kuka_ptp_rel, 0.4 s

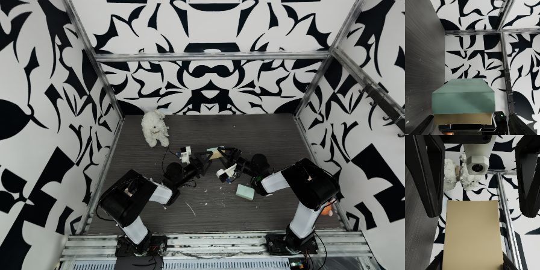R joints 29 105 32 74 -28 -90, 347 -24 169, 55 84 2, -3 0 100, 50. L joints -33 97 25 75 19 -89, 313 24 176, 59 -80 2, -4 0 100, 71. Camera -124 65 886, 63 -1 -78, -1 -100 0

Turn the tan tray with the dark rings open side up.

R: GRIP(48.4)
L: PTP_REL {A1 -1.40, A2 0.89, A3 1.76, A4 -1.30, A5 -1.44, A6 0.16}
L: GRIP(62.2)
